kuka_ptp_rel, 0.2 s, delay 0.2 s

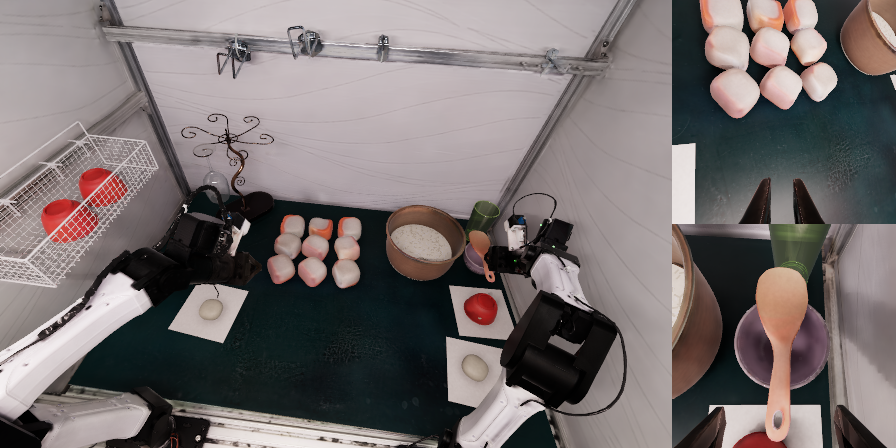R joints -27 109 87 -30 -18 -23, 469 -484 144, 66 1 -75, 3 -100 1, 71. L joints -22 68 62 -40 9 -21, 302 152 221, 57 -41 -71, -21 -91 36, 17. Camera -91 -58 804, 69 4 -72, 10 -99 4

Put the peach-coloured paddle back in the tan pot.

R: PTP_REL {A1 0.64, A2 3.59, A3 6.79, A4 -5.30, A5 1.65, A6 0.30}
R: GRIP(52.6)
L: GRIP(15.7)
